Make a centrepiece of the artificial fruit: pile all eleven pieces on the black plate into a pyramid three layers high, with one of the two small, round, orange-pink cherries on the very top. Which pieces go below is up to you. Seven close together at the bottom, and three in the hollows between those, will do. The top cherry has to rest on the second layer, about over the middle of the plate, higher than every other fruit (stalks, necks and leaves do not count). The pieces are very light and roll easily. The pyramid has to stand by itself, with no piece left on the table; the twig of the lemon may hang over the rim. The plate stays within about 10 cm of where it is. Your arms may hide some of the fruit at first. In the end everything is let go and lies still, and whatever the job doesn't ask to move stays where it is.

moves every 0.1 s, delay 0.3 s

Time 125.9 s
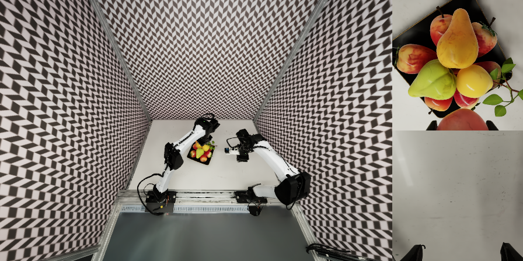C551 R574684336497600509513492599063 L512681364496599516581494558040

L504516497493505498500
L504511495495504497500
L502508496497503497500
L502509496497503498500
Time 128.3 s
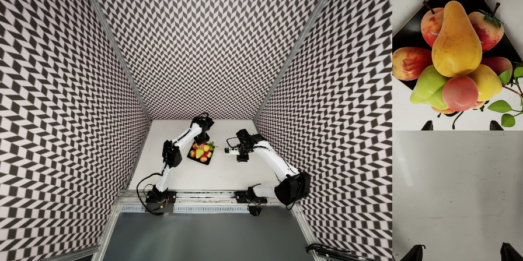C551 R574684336497600509513492599062 L511685365505600506588493546047

L491481489516520496500
L495487494515516496500
L501492502512511497500
L501493503511509498500
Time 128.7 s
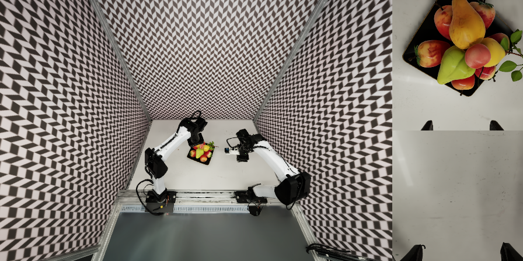C551 R574684336497600509513492599062 L501670355515597518596481522047

L502493503510508498500
L499493501509507498500
L499491501509506498500
L499490501509506497500
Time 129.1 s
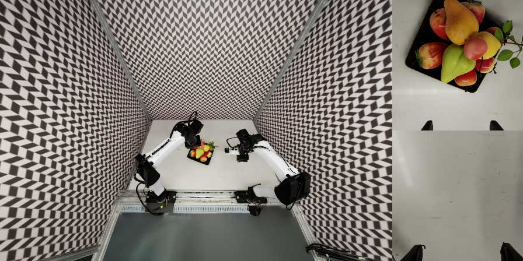C551 R574684336497600509513492599062 L499668352521595524597477509047

L499492501509506498500
L499493501508505498500
L501494504507503498500
L503494506506502498500
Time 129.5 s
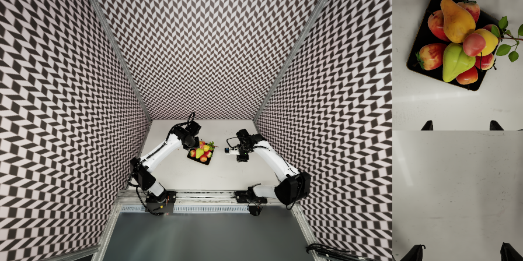C551 R574684336497600509513492599062 L497667349524593527597475501047

L504496507504501499500
L504497507504500499500
L504497506503500499500
L503497506503500499500
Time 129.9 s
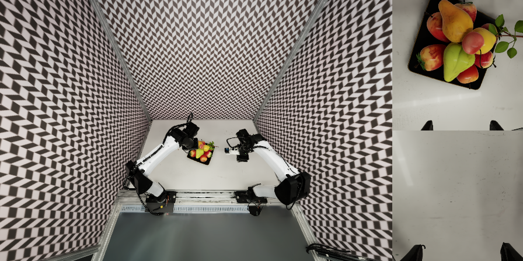C551 R574684336497600509513492599062 L496666348526592530596474496047

L503497505
L502498504
L501498503
L501499502
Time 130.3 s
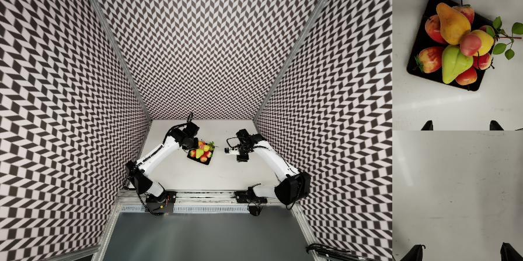C551 R574684336497600509513492599062 L497666349527591531596473496047

L500499502
hold
hold
hold
